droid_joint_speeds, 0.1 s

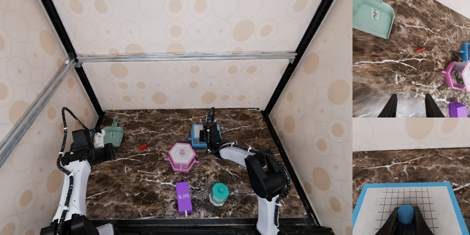R joints 26 116 74 9 23 14, 524 -119 106, 86 0 -51, 0 -100 -1, 20. L joints 19 72 63 -48 23 -4, 320 343 198, 60 -21 -77, 14 -92 36, 36. Camera -109 38 907, 67 2 -74, 2 -100 -1

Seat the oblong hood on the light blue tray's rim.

[0.00, 0.00, 0.00, 0.00, 0.00, 0.00, 0.61, 0.00, 0.00, 0.00, 0.00, 0.00, 0.00, 0.61]
